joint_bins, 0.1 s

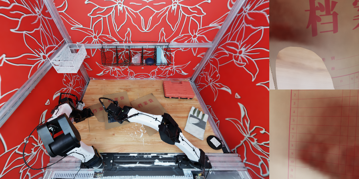R joints 65 140 122 -42 6 48, 274 220 57, 31 39 -87, 30 -90 -30, 76. L joints 36 94 61 -51 20 14, 279 428 62, 26 -23 -94, 29 -91 30, 77. Camera -59 63 787, 65 1 -76, 0 -100 -1

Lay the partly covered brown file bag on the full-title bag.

126 124 123 131 129 126 199 123 128 130 127 128 123 200
